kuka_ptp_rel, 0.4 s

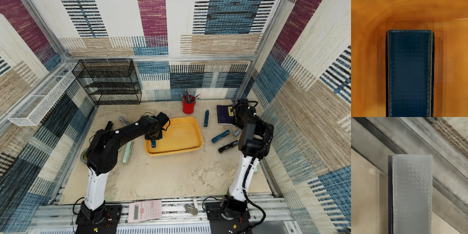R joints -18 129 103 -46 19 28, 460 -515 34, 15 -40 -90, -77 -62 14, 52. L joints -37 125 99 -54 -20 -40, 399 78 40, 31 18 -93, 12 -98 -15, 25. Camera -50 -65 794, 63 0 -78, -2 -100 -1

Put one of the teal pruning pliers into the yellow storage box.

R: PTP_REL {A1 -0.02, A2 -0.03, A3 0.10, A4 -0.07, A5 -0.01, A6 -0.03}
R: GRIP(50.9)
L: PTP_REL {A1 -0.05, A2 -0.16, A3 -0.31, A4 0.11, A5 -0.01, A6 0.02}
L: GRIP(0.0)
